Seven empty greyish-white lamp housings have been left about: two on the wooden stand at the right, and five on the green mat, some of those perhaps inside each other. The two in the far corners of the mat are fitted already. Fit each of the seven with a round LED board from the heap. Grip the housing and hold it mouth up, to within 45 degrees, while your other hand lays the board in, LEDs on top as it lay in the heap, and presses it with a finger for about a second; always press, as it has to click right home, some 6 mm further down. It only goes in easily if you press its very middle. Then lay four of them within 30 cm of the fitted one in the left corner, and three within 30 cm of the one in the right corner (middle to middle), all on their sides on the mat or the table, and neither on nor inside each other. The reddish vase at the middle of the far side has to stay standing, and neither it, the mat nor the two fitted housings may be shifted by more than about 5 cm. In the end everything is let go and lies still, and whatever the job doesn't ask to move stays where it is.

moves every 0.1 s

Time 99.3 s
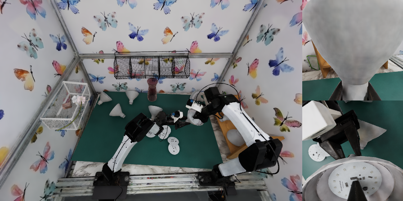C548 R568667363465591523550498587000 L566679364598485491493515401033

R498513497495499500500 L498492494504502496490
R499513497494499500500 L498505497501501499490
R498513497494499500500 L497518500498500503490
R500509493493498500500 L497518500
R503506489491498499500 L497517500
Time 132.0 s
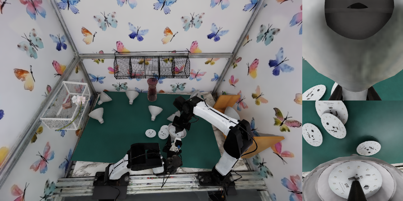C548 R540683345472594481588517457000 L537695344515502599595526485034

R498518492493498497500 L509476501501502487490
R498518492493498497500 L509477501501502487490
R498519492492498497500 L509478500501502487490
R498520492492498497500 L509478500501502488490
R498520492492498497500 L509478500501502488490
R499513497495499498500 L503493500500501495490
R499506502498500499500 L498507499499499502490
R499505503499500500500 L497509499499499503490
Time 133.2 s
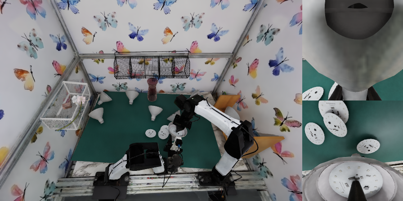C548 R541678345472594482588518456000 L539691344515500599597519485034

R508478508499496499514 L489522500498500507490
R508475512502494500507 L483532501496501511490
R509480511506491500513 L466543506493500517490
R510486507507489500507 L451551511491499522490
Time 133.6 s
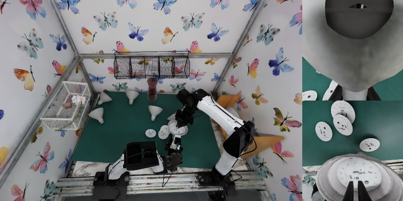C548 R542670348470594484590522461012 L538688345520500598598510480034

R509494503506490498507 L451553511491498524490
R508494504508488499516 L450554513490498524490
R508492505510487499515 L449555514488499525490
R507492504510487500508 L449555513488499525490
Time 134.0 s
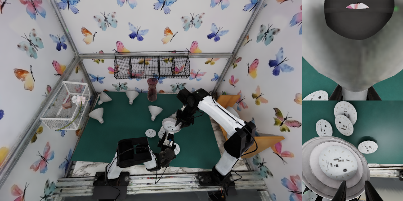C548 R543669348471595487593524472030 L529690350522506597597513478034

R507496502510487499518 L444550518487496523490
R506501501510486498518 L446549518485497523490
R505506501509485498509 L444550519484497523490
R502510501509483497519 L442551519482497523490
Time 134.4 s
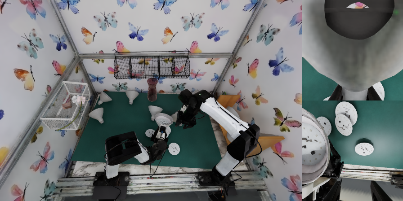C548 R544669347474596490596525484052 L518688359520513597597512479034

R500512501509482497519 L443554518480497523490
R499509502508487498510 L454557507482498523490
R499508503508487498500 L455558505481498522490
R499509503509486498518 L452561506479497521490
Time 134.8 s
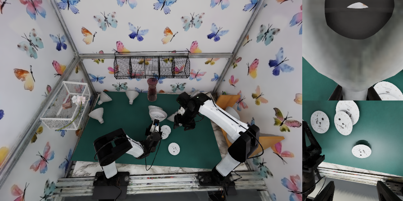C548 R544673345476597491597523497070 L509688367518519596597512479034

R500508503508488499518 L456560502480497521490
R499510501507487498510 L451556505480495519490
R499512502508486498500 L451558504478496518490
R498509502507489498509 L458558499479497518490
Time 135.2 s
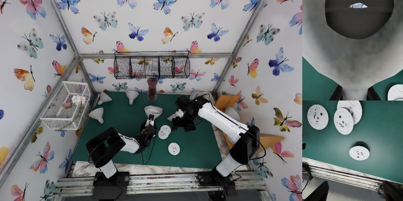C548 R544677344479597493597522509085 L500688374516526595597512481033

R498511502507487498509 L453557502478496517490
R498512503508486498505 L454558503476497516490
R498515501509485498500 L452557506474496515490
R497517500509483497500 L449553509474495513490
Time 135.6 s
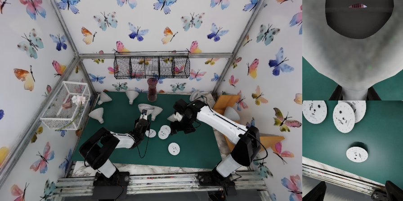C548 R543681341482598494596519522091 L489689381512534593598511483033

R496517501510482498500 L453553506473497512490
R495517503510482498500 L453555504471497511490
R496518502510482498500 L452558503470497511490
R496518503510482497500 L453559502469498509490
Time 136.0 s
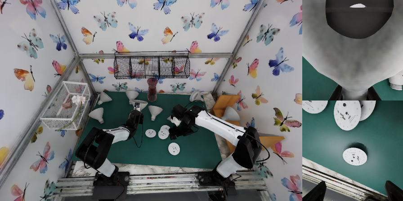C548 R543688339485599497591515538091 L477688391509543590599508486033

R495518502510482497500 L454560500469498508490
R495518502510481497500 L455565498467498507490
R496512505508486499500 L469568489469499507490
R498505507507491500500 L482573480471500507490
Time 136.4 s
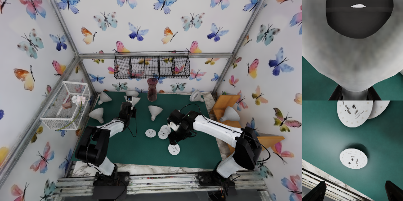C548 R542694337488599499585511552091 L465685398507549587599506489033

R498499510506495501500 L491574472473500508490
R499498508505496500500 L493570473476500508490
R499506504505492499500 L479569482474497507490
R499512501506488498500 L470568489472496505490
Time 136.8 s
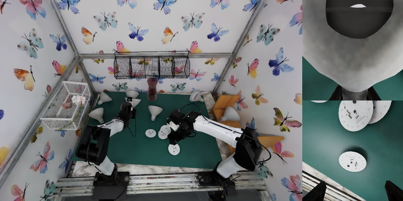C548 R542694338487599502582509556091 L464690398508556582599506486033

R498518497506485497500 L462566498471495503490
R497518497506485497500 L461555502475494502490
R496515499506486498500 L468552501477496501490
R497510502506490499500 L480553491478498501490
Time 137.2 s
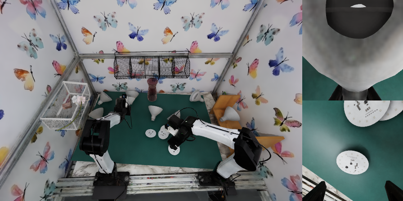C548 R542700335490599504574505567091 L453694405504563578600504491033

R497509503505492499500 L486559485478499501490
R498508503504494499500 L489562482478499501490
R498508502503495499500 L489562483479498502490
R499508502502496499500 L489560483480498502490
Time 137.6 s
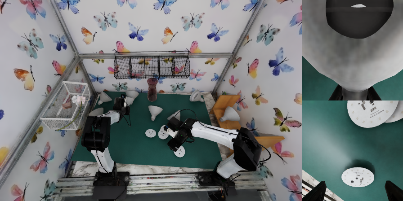C548 R541703335491599506570503571091 L451699406505567574600502491033

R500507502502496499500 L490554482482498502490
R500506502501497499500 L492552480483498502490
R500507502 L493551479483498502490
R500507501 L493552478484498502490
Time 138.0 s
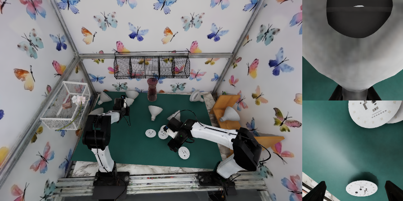C548 R541704335490599506569502573091 L451701406506569572600501491033

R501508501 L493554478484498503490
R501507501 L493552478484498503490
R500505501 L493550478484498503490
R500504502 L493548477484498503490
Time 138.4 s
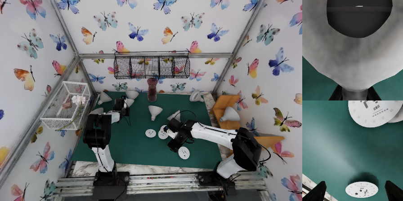C548 R541705334490599506569502573091 L451703407506570572600501491033

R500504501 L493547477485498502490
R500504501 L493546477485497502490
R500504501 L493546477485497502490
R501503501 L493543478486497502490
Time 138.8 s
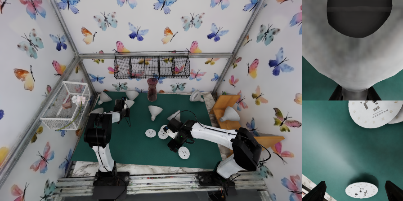C548 R541705335490599507568502573091 L451708405506573568600501490033

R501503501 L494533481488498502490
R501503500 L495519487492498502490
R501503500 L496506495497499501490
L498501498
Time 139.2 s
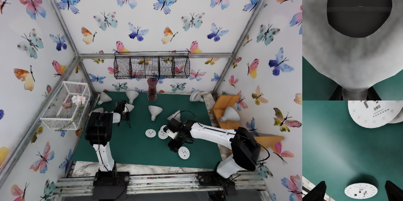C548 R541706335491599506568501573091 L450714401504578562600502491033

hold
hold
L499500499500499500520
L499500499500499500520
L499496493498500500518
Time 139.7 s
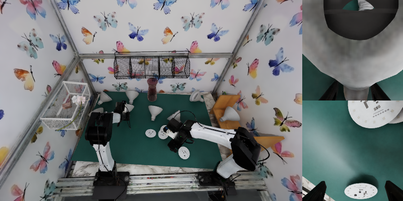C548 R541706335491599506568501574091 L449715401503579562600502492051

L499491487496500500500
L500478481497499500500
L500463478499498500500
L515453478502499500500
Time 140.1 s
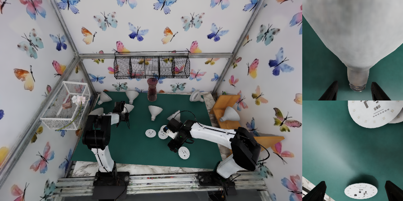C548 R541706335491599506568501574091 L448709396502580560600502494052

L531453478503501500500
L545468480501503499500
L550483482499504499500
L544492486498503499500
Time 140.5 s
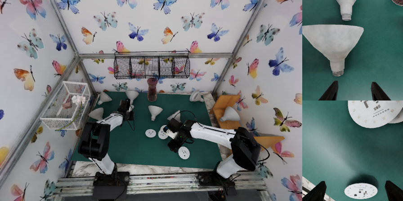C548 R541706335491599506568501574091 L461700391505578562599503489052

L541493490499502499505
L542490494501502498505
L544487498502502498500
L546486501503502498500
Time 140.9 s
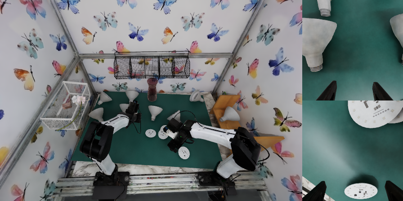C548 R541706335491599506568501574091 L474699388508579561599502485056

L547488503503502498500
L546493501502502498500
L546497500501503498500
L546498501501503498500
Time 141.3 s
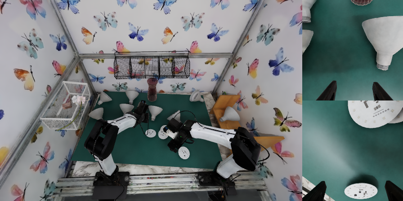C548 R541706335491599506568501574091 L489698387512578562598501480056

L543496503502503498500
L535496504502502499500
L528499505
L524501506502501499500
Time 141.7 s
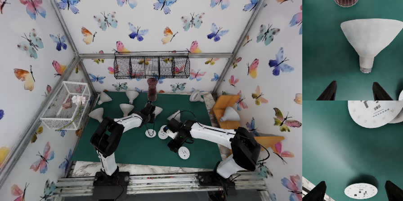C548 R541706335491599506568501574092 L498700387514578562597501477056

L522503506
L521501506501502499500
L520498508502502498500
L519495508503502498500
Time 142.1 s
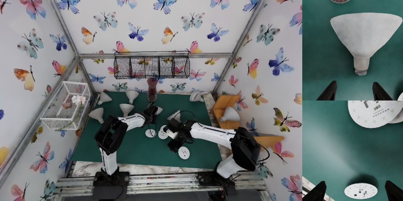C548 R541706335491599506568501574092 L501703387514579560597501476056

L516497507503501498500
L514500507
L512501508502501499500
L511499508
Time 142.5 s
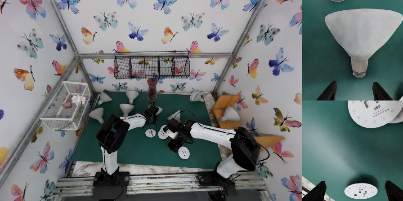C548 R541706335491599506568501574092 L503705388514579560597501476056

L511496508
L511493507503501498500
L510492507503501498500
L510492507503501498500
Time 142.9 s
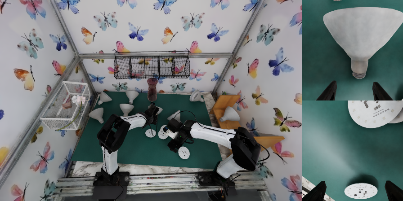C548 R541706335491599506568501574092 L503705388514579560597501476056

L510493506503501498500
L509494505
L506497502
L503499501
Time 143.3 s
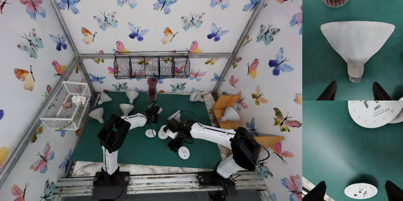C548 R541706335491599506568501574092 L505704390516577562597500475056

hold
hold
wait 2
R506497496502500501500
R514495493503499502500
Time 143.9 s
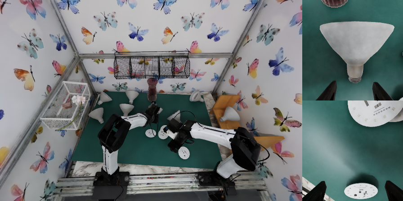C548 R543707334492600506568501574092 L505704390516577562597500475056

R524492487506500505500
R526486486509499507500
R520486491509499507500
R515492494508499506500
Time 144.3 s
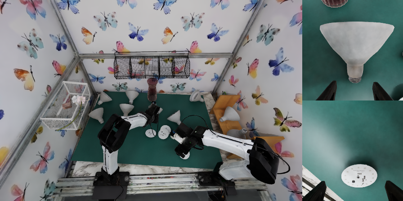C548 R551705328487599511568501574092 L505704390516577562597500475056

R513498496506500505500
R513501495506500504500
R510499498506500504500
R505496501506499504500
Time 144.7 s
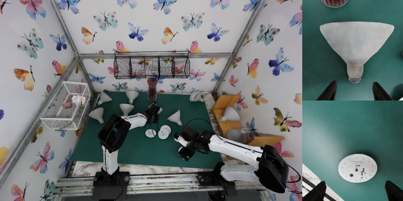C548 R556706324485598513568501573092 L505704390516577562597500475056

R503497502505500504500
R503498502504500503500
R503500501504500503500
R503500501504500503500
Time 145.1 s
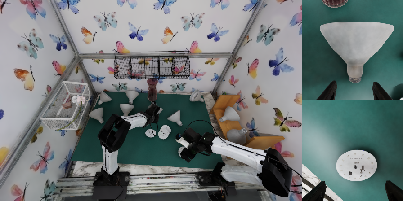C548 R558708323484598514568500573092 L505704390516577562597500475056

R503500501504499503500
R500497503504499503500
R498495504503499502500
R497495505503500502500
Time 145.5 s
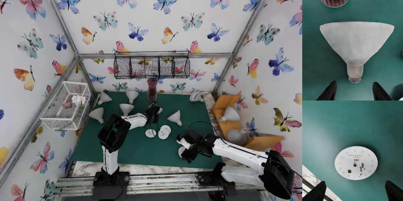C548 R559709323484598515568500573092 L505704390516577562597500475056

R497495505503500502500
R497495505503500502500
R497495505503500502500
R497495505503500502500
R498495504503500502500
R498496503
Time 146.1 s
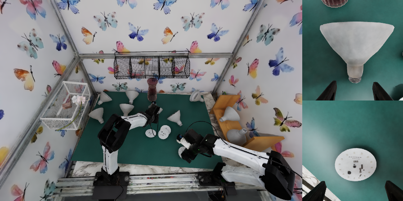C548 R559708323482597517568500573092 L505704390516577562597500475056

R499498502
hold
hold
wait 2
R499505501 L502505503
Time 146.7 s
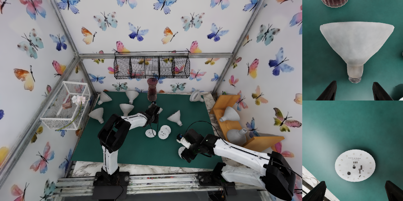C548 R558707324482597518568499573092 L505704390516577562597500475056

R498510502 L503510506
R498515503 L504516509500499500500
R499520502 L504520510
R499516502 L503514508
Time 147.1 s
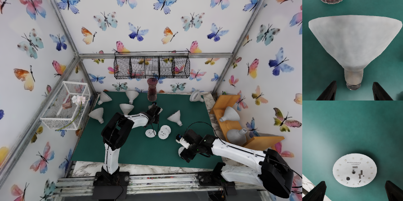C548 R558711325482597518568499573092 L506709392515578561597501475056

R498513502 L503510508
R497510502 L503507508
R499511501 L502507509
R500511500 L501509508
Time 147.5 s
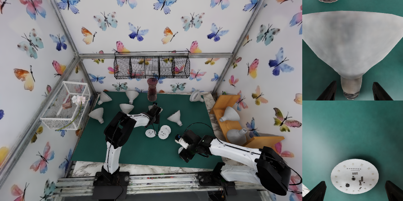C548 R557713326481596519568499573092 L508711393516577561597501475056

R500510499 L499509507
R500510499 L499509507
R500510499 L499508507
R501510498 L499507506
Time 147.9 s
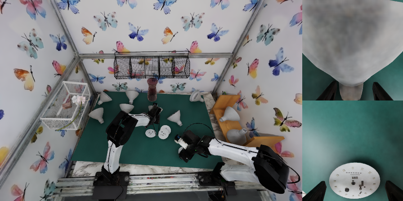C548 R556715326481596519568499573092 L508714395515577562597500475056

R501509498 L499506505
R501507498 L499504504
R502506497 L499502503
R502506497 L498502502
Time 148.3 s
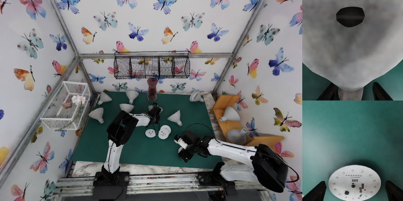C548 R556716327481596519568499573092 L508715395515577562597500475056

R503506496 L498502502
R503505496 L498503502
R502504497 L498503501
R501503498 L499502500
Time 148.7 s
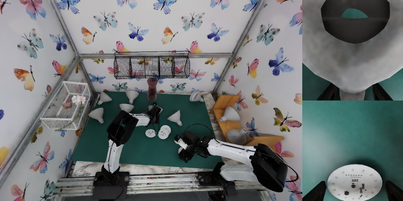C548 R557717326481597518568499573092 L508715396515577562597500476056

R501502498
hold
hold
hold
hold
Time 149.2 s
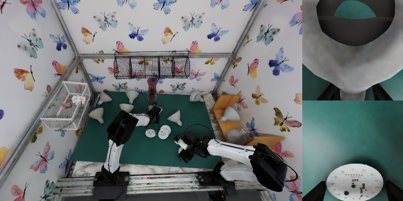C548 R557717326482597518568499573092 L508715396515577562597501476056

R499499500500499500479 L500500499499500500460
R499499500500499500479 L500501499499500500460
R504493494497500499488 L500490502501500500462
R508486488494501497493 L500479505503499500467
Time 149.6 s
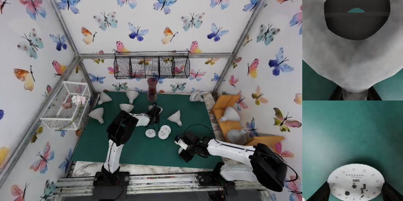C548 R558717325483597516568499573077 L508715396515577562597501476034

R507473489492504499493 L502463502510499499467
R502462492491507501493 L504448499518498497467
R497456498490511503490 L505444485523499496490
R496456498488513503490 L507446473526500496490
